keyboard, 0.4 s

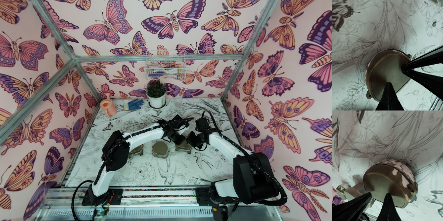R 138 735 330, -40 89 21, 77 45 -45, 0. L 91 730 338, 47 88 5, 64 -30 -71, 0. Camera 798, -1 77 64, 100 1 0

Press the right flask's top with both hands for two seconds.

R> d4 f13 s11 k3 l1 L> a9 f22 s6 k2 j3
